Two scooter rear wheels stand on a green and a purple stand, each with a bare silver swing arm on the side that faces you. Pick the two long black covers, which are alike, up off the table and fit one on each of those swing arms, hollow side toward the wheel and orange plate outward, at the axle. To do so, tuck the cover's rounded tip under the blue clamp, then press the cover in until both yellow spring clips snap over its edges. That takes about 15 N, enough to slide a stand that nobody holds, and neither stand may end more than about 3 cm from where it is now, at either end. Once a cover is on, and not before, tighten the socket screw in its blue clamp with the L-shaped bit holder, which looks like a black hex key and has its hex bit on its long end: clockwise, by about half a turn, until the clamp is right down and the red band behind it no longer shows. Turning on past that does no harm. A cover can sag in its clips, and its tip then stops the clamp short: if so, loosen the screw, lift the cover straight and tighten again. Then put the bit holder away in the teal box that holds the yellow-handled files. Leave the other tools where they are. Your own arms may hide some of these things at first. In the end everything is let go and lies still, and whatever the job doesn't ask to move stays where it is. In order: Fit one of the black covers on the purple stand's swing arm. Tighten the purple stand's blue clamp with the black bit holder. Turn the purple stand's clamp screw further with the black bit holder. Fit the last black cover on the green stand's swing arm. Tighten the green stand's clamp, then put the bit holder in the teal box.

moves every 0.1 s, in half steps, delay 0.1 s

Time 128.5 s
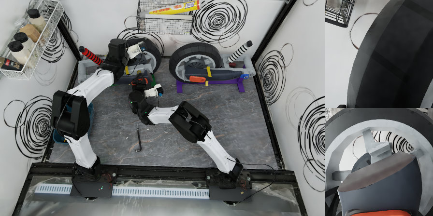C561 R473683403502500600500600500056 L458656431507533594537587467061

R480510508498490499490 L488534492489494501490
R484510516498486499490 L488534492489494501490
R488510525498482499490 L488534492489494501490
R490508530498480499490 L488534492489494501490
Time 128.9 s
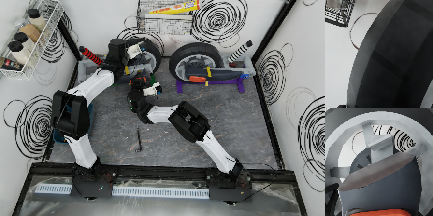C561 R471683405499500600500600500056 L458656431507533594537587467061

R489506534498478499490 L488534492489494501490
R490506537498478499490 L488534492489494501490
R490506537498480499490 L489534490489494501490
R491506535498482499490 L490534491489494501490
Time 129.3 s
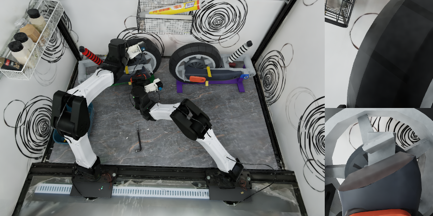C561 R470683409490501599500600499056 L458656431507533594537587467061

R492504533498484499490 L493534489489494501490
R490504530498486499490 L495534488489494501490
R491504529499490497490 L496534486489494501490
R490504530501490498490 L498534487489494501490
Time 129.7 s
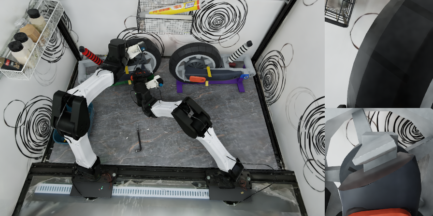C561 R469683413484502599499600498056 L458656431507533594537587467061

R490502530501488498490 L500534485489494501490
R491502529501488498490 L501534484487494500490
R493500527501488498490 L503534484487496500490
R493502527501488498490 L503534484487496500490
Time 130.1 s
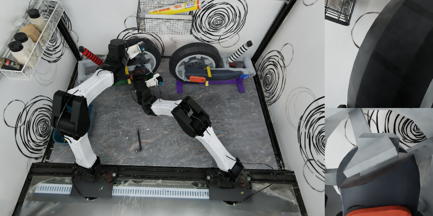C561 R468684415482502598499600498056 L458656431505532595537587468060

R496502524499490497490 L508534482485498500490
R500502521499490497490 L508534482485498500490
R501502515501490498490 L511536480485498500490
R504502508501490498490 L511534480485500500490
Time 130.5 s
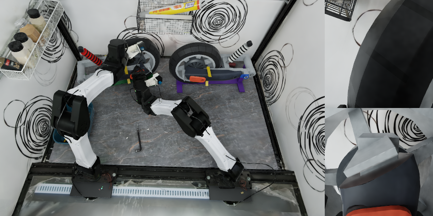C561 R468684416482502598499600498056 L457656431504531595537588469060

R504502508501490498490 L511536480485498500490
R506502502501490498490 L511536480485500500490
R508504496499490497490 L511534480485500500490
R507502498499492497490 L511536480485498500490
R507502498499494497490 L511536480485500500490
R505500497497494495490 L511536480485500500490
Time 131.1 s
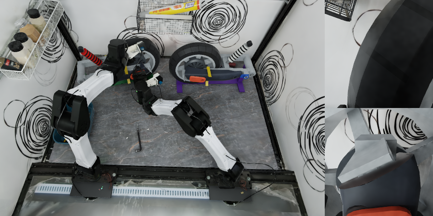C561 R468684416480500598498600499056 L457656431504531595537588469060

R505500497497494495490 L511536480485500500490
R505500497497494495490 L511534480485500500490
R505500497497494495490 L511536480485498500490
R505500497497496495490 L511534480485498500490
R505502497 L511536480485500500490
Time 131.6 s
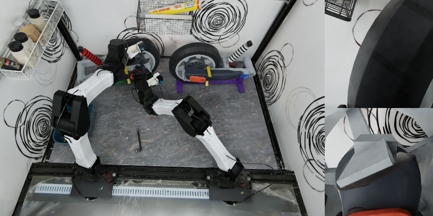C561 R468684416477501597499600499056 L457656431504531595537588469060

R505502497 L511534480485500500490
R505500497 L510534482485500500490
R505500497 L510532482485500500490
R503502497 L510532482485500500490
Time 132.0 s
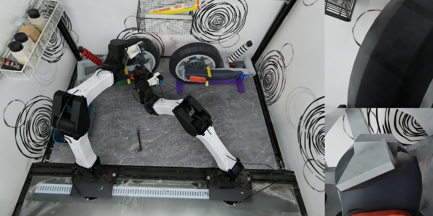C561 R468684416475501597499600498056 L457656431504531595537588469060

L510532482485500500490
L509532484487500500490
L509532484487500500490
L509532484488500498490
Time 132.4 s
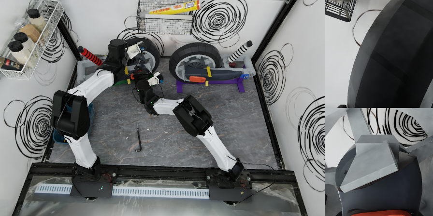C561 R468684416475502597499600498056 L457656431504531595537588469060

L504524489488498498520
L496518494488498498520
L490512497488498498518
L480494508492496499500
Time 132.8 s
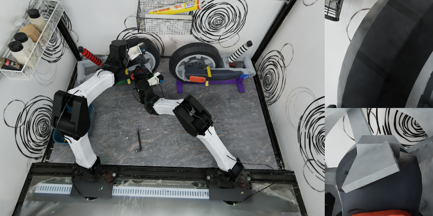C561 R468684416476502597500600498056 L458658430504535594537587466079

L482488505494496498500
L481488500
L483480486
L480470470
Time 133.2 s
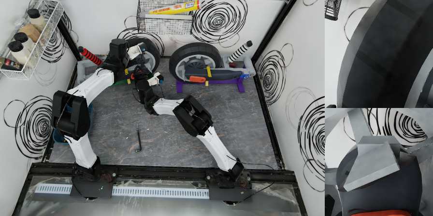C561 R469684416477502597500600498056 L458658430504537593537586464079

L477454448
L477436434
L477422428508498496500
L473408428512496495500
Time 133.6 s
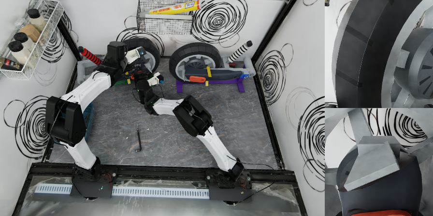C561 R469684416477502597500600498056 L456658420504544590535583458079

L470410448516494495500
L475420448518490491500
L484436440514488488500
L485446441513486487500
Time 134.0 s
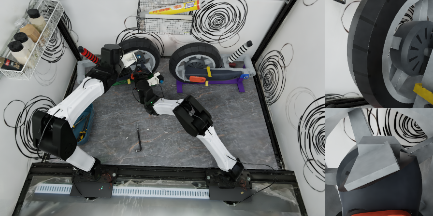C561 R469684416477502597500600498056 L455653409505545589536583456079

L492444439514484483500
L497444438516480482500
L503454432515476480500
L504458430513474479460
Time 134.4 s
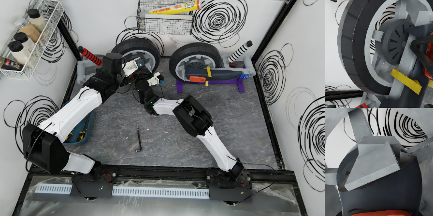C561 R469684416477502597500600498056 L458653396505548588540580455079

L499460430514472477460
L495462431514470477475
L486458458515474480495
L488462460516472478500
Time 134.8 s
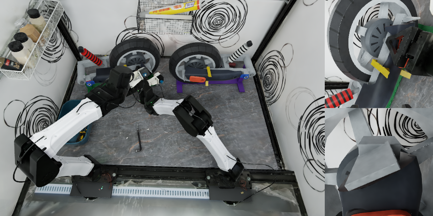C561 R469684416477502597500600498056 L463654381503549587547576455037

L489468455514470477500
L495474437514470475500
L493466458516474478500
L487474462516470476500
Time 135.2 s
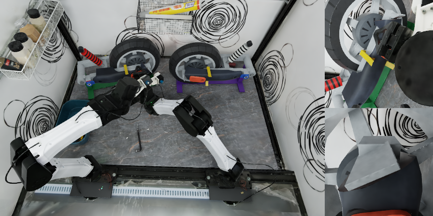C561 R469684416477502597500600498056 L466656371500550586553573457036

L490482459515468473500
L496496446515466471500
L499504443515466467500
L492512451516460463500
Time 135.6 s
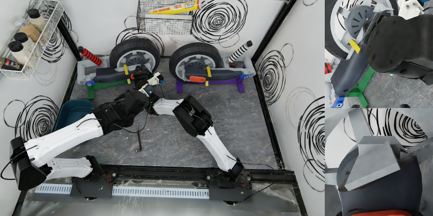C561 R469684416477502597500600498056 L468661360497551586561569461036

L489514461517460461500
L490522465516458457500
L491532470515456454500
L491522482515462461500
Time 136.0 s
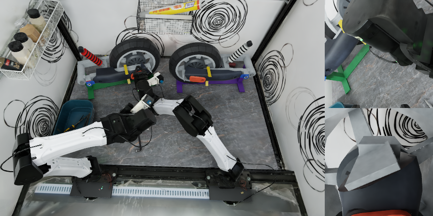C561 R469684416477502597500600498056 L469669350493552585574560469036

L488526484512462457500
L491530482511460451500
L498542474510460449500
L501550471510458449500
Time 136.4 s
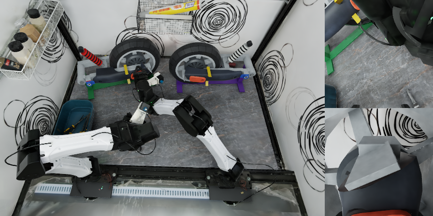C561 R469684416477502597500600498056 L468678344489554583586547480036

L503530484512466457500
L505530485510466457500
L509536480510466455500
L512534481508470461500
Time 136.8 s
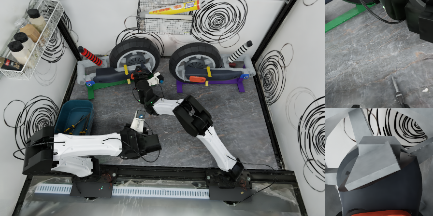C561 R469684416477502597500600498056 L468687338487557581595532493036

L511538480508472463500
L512530483507472464500
L512530483507476466500
L513526487505478470500
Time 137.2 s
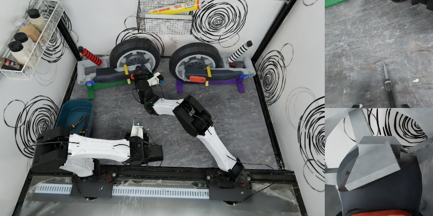C561 R469684416477502597500600498056 L469695333486558580598519504036

L508514496505484477500
L511508499507486479500
L513506500506488483500
L515508500505490485500
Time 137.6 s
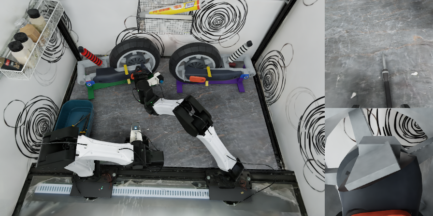C561 R469684416477502597500600498056 L469699330485559579599510511036

L515508500505490485500
L515508500505490485500
L515508500505492485500
L515506500506492487500
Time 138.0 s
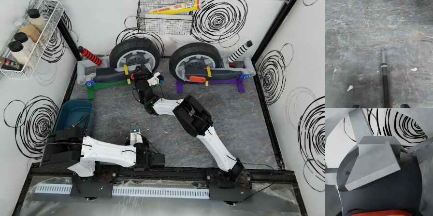C561 R469684416477502597500600498056 L469702328484560578599506515036

L513502504506494489500
L514496509505496491500
L513492511505496491500
L513492511506498494500
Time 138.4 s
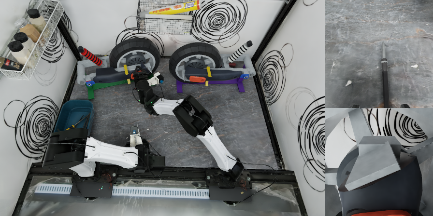C561 R469684416477502597500600498056 L469704327484561578598504517036

L513492511506498494500
L513492511506498494500
L511490510506498496500
L511490510506500496500
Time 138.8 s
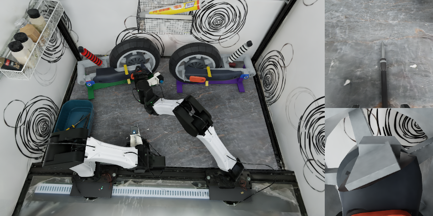C561 R469684416477502597500600498056 L470704327485561578598502518036

L510490507505500497500
L508490507
L506492506
L501496504
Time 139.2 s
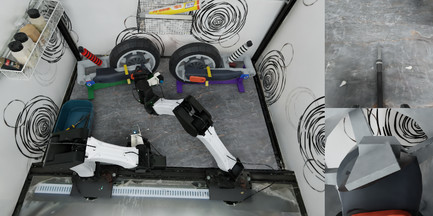C561 R469684416477502597500600498056 L471703328486560579598500518036

L497498503
hold
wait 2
L497512510
L494524519
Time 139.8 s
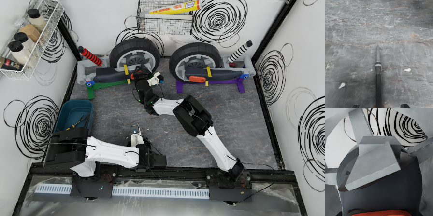C561 R469684416477502597500600498056 L472703328486559579598500518036

L492540531499502502500
L488554536499506504500
L494558538499508502500
L504554535501508498500
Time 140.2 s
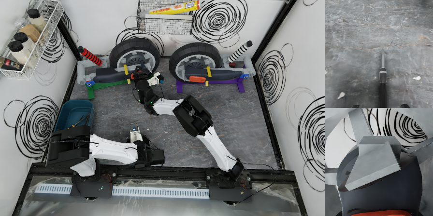C561 R469684416477502597500600498056 L469708333483559579598502520036

L512538523501508496500
L516534516501508496500
L511530510501506496500
L506530506
